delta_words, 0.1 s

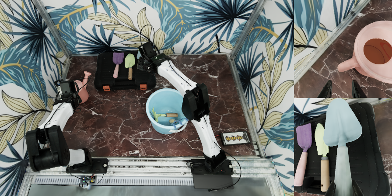R -33 775 654, -27 77 58, 93 36 -5, 22. L -441 824 464, -50 72 47, 77 11 63, 31. Camera 940, -2 87 50, 100 2 0

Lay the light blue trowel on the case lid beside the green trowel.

R right 5 down 9 away 14 tipaway 1 cw 3 tipright 1 close 22 L right 0 tipaway 0 open 1
